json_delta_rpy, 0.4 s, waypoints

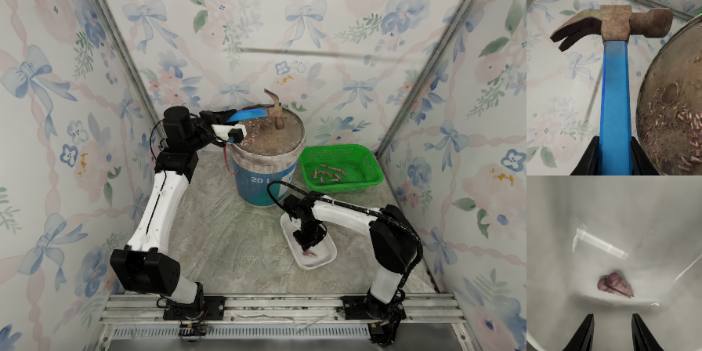R 196 -102 65, -18 -11 -98, 49 -87 1, 34. L 439 164 478, 73 -68 -2, -20 -19 -96, 25. Camera -119 78 884, 63 -1 -78, 0 -100 1

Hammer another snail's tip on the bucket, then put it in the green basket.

{"right": {"position": {"x": 8.1, "y": 6.3, "z": -34.3}, "rotation": {"roll": 1.1, "pitch": -1.3, "yaw": -0.5}}, "left": {"position": {"x": 0.0, "y": 0.0, "z": -0.2}, "rotation": {"roll": 0.0, "pitch": 0.1, "yaw": 0.0}, "grip": 0.00}}
